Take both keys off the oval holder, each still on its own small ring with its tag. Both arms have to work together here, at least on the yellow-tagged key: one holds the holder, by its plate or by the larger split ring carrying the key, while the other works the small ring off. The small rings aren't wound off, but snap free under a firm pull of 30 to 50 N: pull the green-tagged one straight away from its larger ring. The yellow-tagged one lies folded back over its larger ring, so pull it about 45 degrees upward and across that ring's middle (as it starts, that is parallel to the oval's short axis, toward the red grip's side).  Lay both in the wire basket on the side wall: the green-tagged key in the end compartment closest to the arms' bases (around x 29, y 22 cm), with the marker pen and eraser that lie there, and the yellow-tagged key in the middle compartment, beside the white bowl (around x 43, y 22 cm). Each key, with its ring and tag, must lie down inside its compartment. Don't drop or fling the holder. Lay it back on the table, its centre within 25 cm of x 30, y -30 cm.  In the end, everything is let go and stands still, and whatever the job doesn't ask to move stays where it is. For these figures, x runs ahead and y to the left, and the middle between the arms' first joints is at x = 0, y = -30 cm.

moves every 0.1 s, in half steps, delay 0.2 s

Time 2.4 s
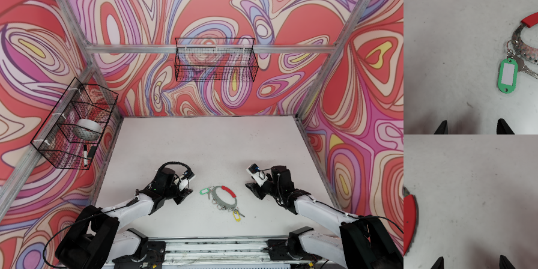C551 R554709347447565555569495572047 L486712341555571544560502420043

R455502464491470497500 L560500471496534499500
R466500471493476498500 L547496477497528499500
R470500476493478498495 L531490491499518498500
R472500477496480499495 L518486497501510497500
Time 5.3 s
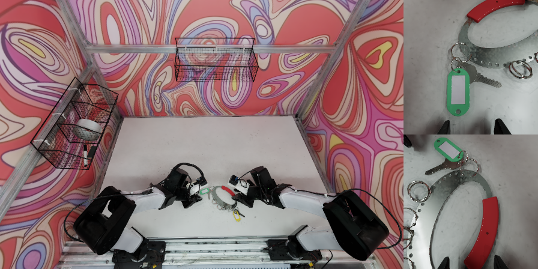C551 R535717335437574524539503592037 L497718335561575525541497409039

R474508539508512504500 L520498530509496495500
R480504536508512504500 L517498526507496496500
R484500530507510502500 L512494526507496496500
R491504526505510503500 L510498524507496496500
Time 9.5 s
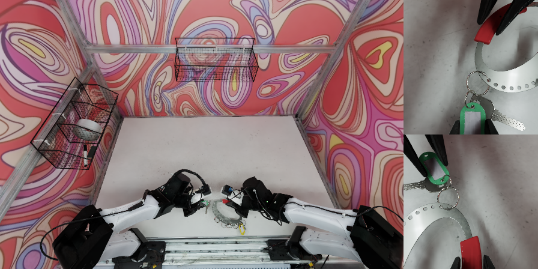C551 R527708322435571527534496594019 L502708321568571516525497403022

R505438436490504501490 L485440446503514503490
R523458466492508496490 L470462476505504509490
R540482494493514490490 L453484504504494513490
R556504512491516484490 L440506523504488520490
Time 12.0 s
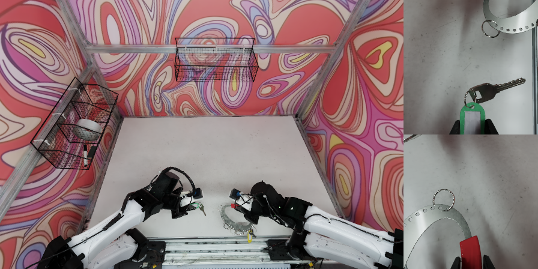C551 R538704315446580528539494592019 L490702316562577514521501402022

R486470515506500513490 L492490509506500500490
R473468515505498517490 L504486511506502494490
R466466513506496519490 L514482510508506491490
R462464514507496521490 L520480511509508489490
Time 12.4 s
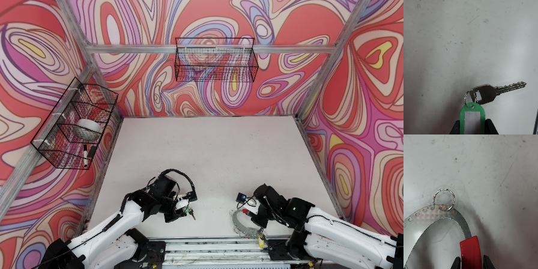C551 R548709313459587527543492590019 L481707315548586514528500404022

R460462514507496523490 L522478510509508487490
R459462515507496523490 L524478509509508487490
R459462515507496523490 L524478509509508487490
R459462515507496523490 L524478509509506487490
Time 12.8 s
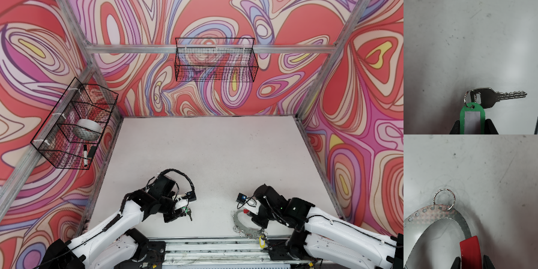C551 R548709313461588527543492590019 L480708315547587514529500404022

R460464514507496521490 L522478510507506487490
R469468514505498517490 L519480509505504488490
R478478511505498511490 L514486506504504492490
R489490505502500506490 L510488505503502495490
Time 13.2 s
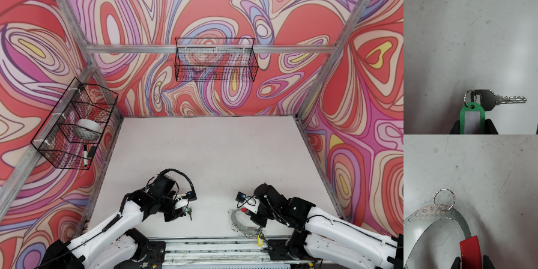C551 R545707314455585528542493590019 L482707315550585515527501404022

R496498501 L506492505
L501494504
hold
hold
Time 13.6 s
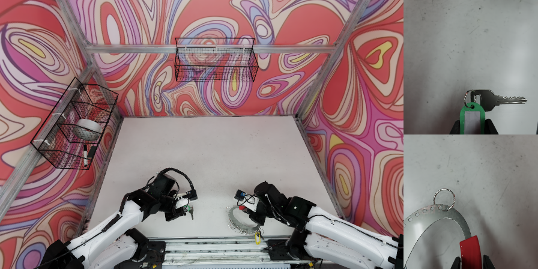C551 R543704315452583529542493590019 L483705316553584515526502403022

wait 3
R499502509502514499490 L491474511503486497490
R494504521503530501490 L484448524506470492490
R494504523504530501490 L484450524506470494490
R495502531505538503490 L477448526505462494490
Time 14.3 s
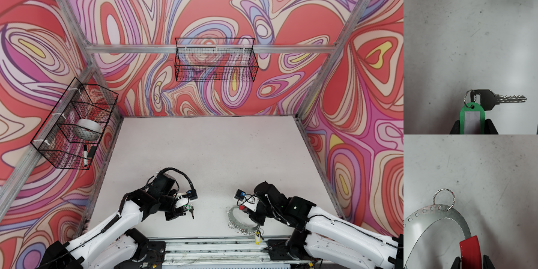C551 R543704315452583529543494590019 L483704316553583516526502403022

R497502537507544502490 L468452527499456496490
R497500532507538502490 L469464522497462499490
R494498535509542503490 L469454528501458496490
R494496542509548503490 L468452531501454496490
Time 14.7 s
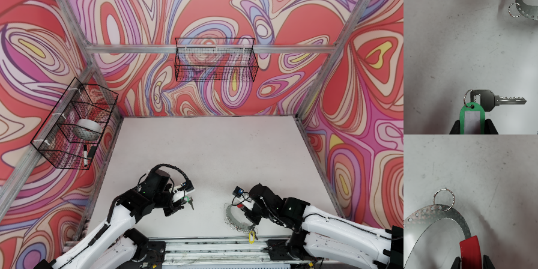C551 R542706317457583536557493582019 L482692321556577531542506409022

R494494535509540503490 L470462526499460498490
R495494539510544505490 L468450531503456495490
R496492541512548505490 L464448534503452495490
R498494534511540503490 L467460529501458496490
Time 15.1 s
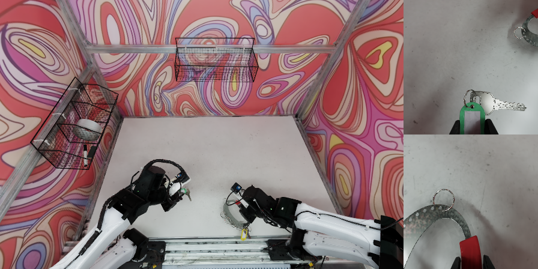C551 R540707321464582544570492571019 L479683325553573542556506417022

R499494538511544503490 L466450533505454494490
R500494542512548505490 L461446535504450492490
R501494535511540503490 L467458529505458494490
R501494535511544503490 L462450533506454492490
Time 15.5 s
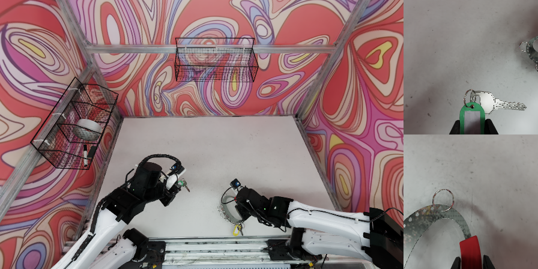C551 R539707324471581551580492559019 L477675329549570551568506427022

R503494537513548502490 L458448534506450492490
R500496542513554500490 L451432538507444489490
R505500542513558500490 L446424542511440488490
R511500541514560498490 L438432538509438489490
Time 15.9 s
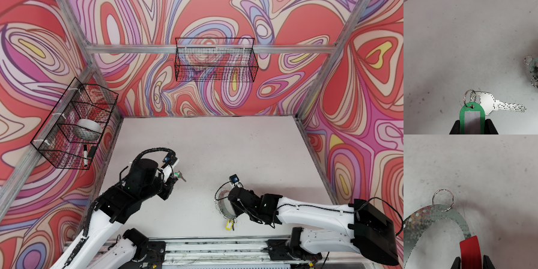C551 R536707329481580557591493540019 L472664333541565564583504444022

R516500539513560496490 L434440537506438492490
R519502536513560494490 L429442535503436497490
R523502535513560494490 L423440534502434499490
R530502522512546492490 L438464523501448502490
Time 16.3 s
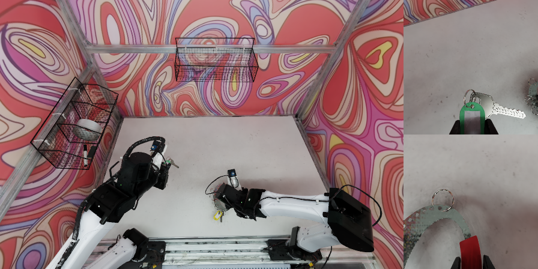C551 R532707335494578563599495515019 L466651338528558576594500466022

R534502521512544490490 L431468519501448504490
R534500523511548488490 L424468517499446504490
R532500522510538486490 L434470516499454504490
R532500522510542484490 L428462516501450504490
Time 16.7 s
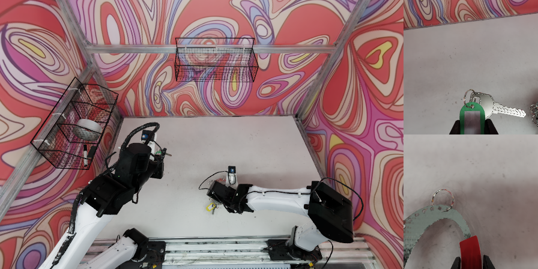C551 R531708339506577564600498493019 L459643341511558581599499487022

R538502522509544482490 L422468512500448506490
R538500520509538482490 L431476509500456506490
R542500521509540482490 L425472509500452506490
R544498520509544481490 L419472508498448507490
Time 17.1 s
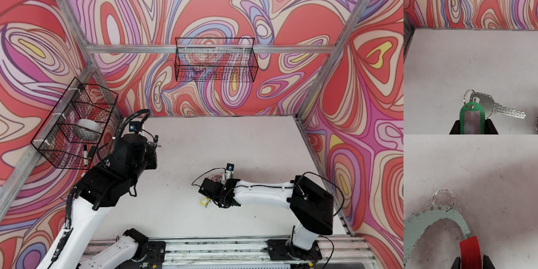C551 R527708342516576563597501475019 L450635344495556582600499507022

R541498517509536481490 L428472505500454506490
R541500517509540481490 L424470505500452506490
R548500514507544477490 L416472501498448507490
R545496516507536477490 L427476502498456507490
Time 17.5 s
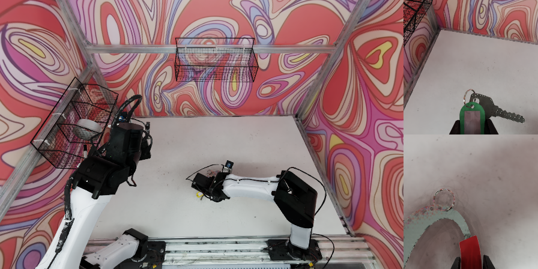C551 R526709346525576559591503458019 L442630346479556580597499526022

R548500512507538477490 L425478502500452506490
R555500508505542475490 L420480498498450507490
R552504511505542475490 L408476499498440507490
R554512511503538476490 L405480498498436507490
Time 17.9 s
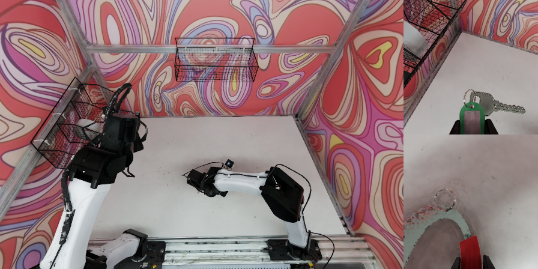C551 R525710349535576554581505441019 L433624347465556575590498544022

R565520501500524473490 L406494494496436508490
R566528496500514473490 L405502490494436508490
R566534490498506473490 L408512487494436508490
R567546488498502473490 L409516484494436506490
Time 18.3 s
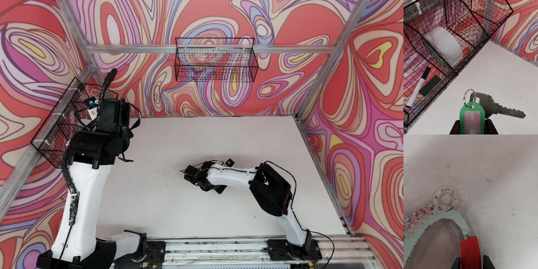C551 R525713352543576549570507429019 L423620349448556565577497563022

R562544489498500473490 L417522484494440506490
R554536492499500475490 L427522481494444508490
R546526494499498477490 L440520481494452508490
R546516492499498477490 L456512480497464509490
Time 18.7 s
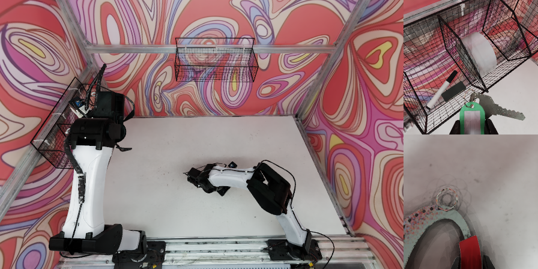C551 R529719352546575548567506426019 L409623349432558545554498584021

R545512490497498476514 L459508481497468509490
R546510488495498476500 L462506480495472510490
R546510488494498475496 L461508483493472511490
R548510485494498475488 L462510487491474511490
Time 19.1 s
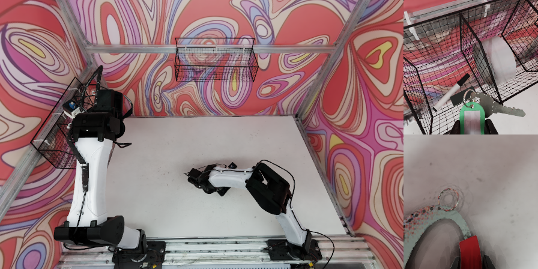C551 R529720353545575549567508427025 L405625349427558536542497591021

R548510485494498475494 L464510486491474511490
R545508484494500475500 L466508483491474511490
R537508484492500480500 L466506483493474511490
R533508484490500482517 L472504484491480511490
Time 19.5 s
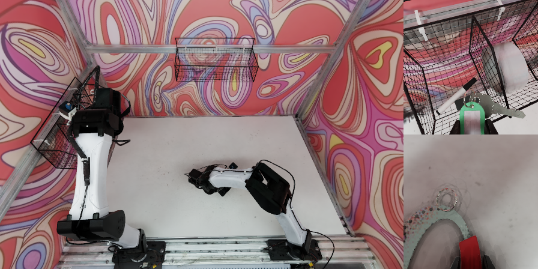C551 R530720353546573550568508427019 L402626349425559530535497594021

R527508487491500486517 L476502484491484511490
R518504490495500491510 L483500484491488511490
R507504496 L483500484491488511490
R501504497 L483500484491488511490
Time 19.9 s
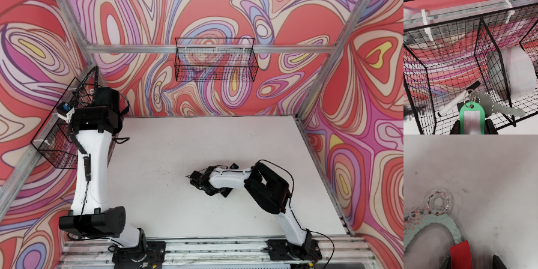C551 R534721352552570549568501427035 L400627349423559526529497596021

R501504497 L483502484489488512490
R501504497 L486502488491490511490
R501504497 L489500491494494508490
R501504497 L493498492495496506490
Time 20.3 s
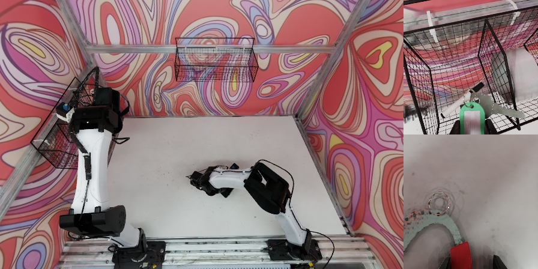C551 R535721352552570549568500427035 L399627348421558522527499596021

R501504497 L496500495
R501504497
R501504497
R501504497 L501504502
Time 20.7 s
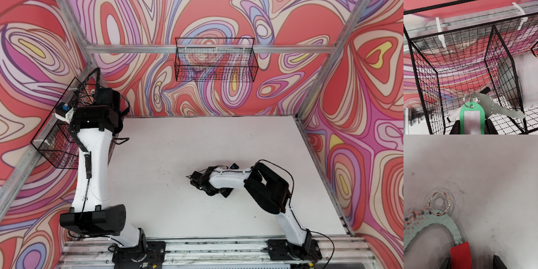C551 R535721352552570549568500427036 L397626346419555519524502597021

L501504502
L501504504
L501504502
L501504502
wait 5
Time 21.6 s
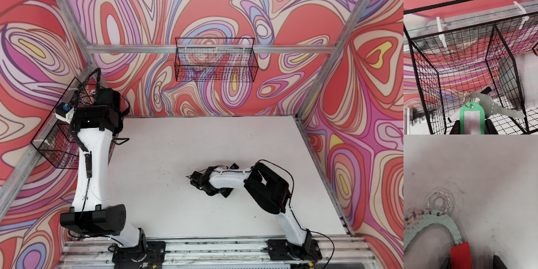C551 R535721352552570549568500427036 L397627346419556519524503597021

hold
R501478497 L486518502502496493490
R501454497 L471536501500490485490
R499446498496488499500 L461552502500484481490
R494440502497476503500 L462554506501486477490
R486440509498460507500 L466562511501486477490
R478442515502452512500 L466562513501486475490
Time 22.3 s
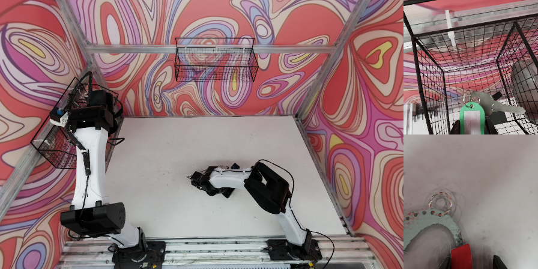C551 R537720350554570546569494428036 L391631345421560511516503599021

R463446524503444516500 L473558513501488477490
R457452530505442517500 L477554513504492478490
R454452533506440519500 L485548511505494482490
R450450534507440521500 L486544510505496484490
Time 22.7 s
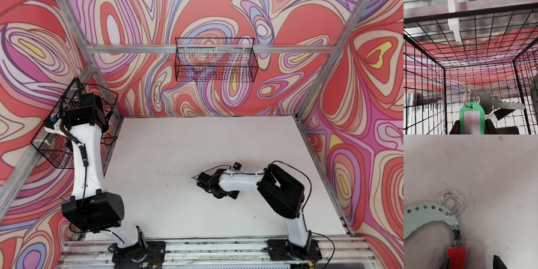C551 R540718347546574550582486445036 L385640344427568502507505600021

R448448535507440521500 L490540514506498486490
R444446536507440523500 L490542514504498486490
R446446534507438523500 L494530514503500491505
R446444534507438523500 L500518513504500492500
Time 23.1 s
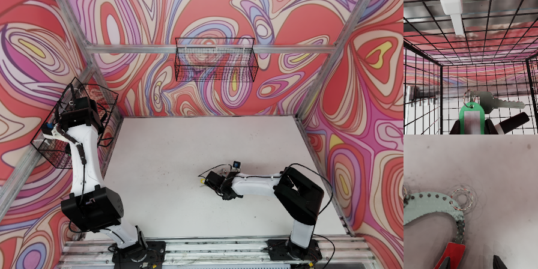C551 R541718347531579554594484470036 L382647344431573500504504600021

R444442534509438522500 L500516513504500492514
R442440535510438524500 L500516513504500492511
R441440533510438524500 L508494512502504499507
R443440532510438524500 L521468506500508506500
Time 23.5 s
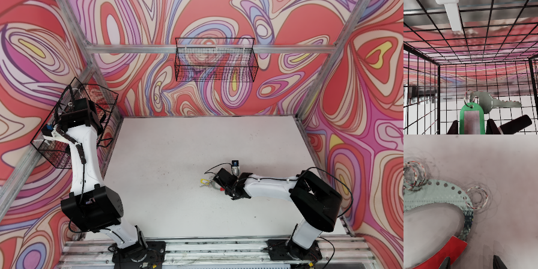C551 R541717347514584553599485497036 L381648345433574500503502600029

R443438532510436524500 L535442506502512514500
R445436532512436524500 L545420503503516522500
R445436532512436524500 L551410495503518529500
R445434532514436525500 L554406485503518530500
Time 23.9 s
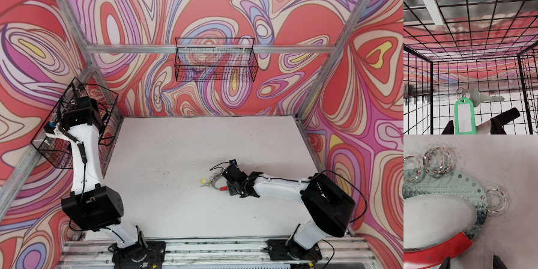C551 R541718348498588547596489524036 L384646347432573504507502600032

R447436533516450524500 L537418478504512526500
R449436532518454524500 L532420475506512525500
R449434532520458525500 L528428477505510524500
R452432534520462525500 L530430480503510524500
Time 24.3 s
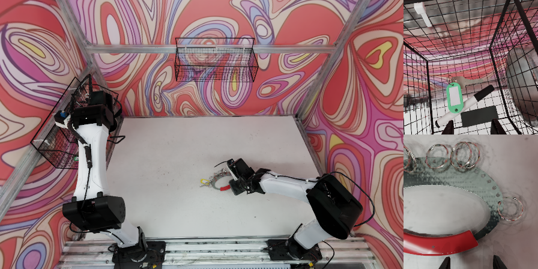C551 R540718347484591538588496547036 L392637349426566513518501598032

R454432535522468525500 L526436482504510520500
R455432537525462528500 L512450479503504516500
R457432538526454530500 L504462478502502512500
R460430540527446533500 L500468479503500510500
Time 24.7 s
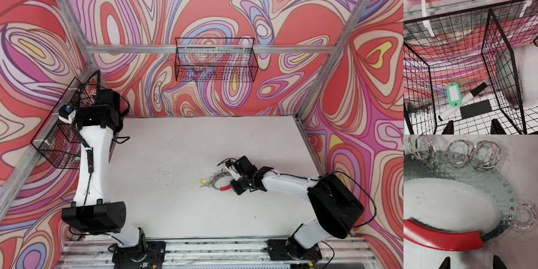C551 R539718347476592532580500560036 L397631349422560518524502597032

R457430538528440535500 L500470481502500508500
R457432536530438537500 L501470483502500508500
R456434533530436537500 L501470483502500508500
R456438533530434535500 L502474485504500505500
